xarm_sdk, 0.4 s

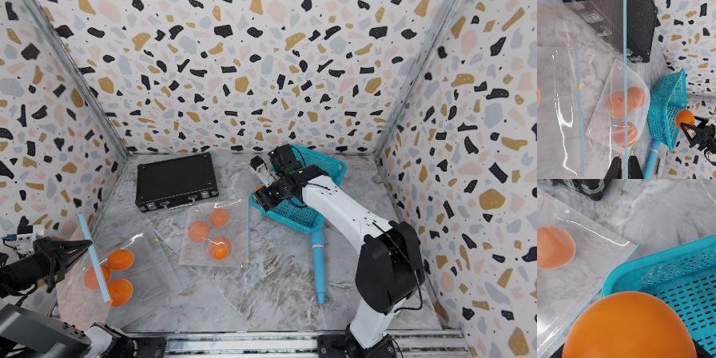R 395 -65 170, 40 39 -83, 69 -72 -1, 70. L 206 385 220, 75 -45 -49, 31 -41 86, 3. Camera -57 -55 792, 64 -2 -77, -1 -100 2
right.set_servo_cartesian([395.4, -64.8, 170.3, -179.6, -34.2, 43.5])
right.set_gripper_position(627)
left.set_servo_cartesian([205.7, 384.7, 219.6, 119.7, -9.5, 53.3])
left.set_gripper_position(26)

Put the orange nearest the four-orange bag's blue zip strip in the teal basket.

right.set_servo_cartesian([425.0, -105.4, 172.4, -179.2, -35.3, 40.2])
right.set_gripper_position(584)
left.set_servo_cartesian([205.8, 384.9, 219.7, 119.7, -9.6, 53.3])
left.set_gripper_position(0)
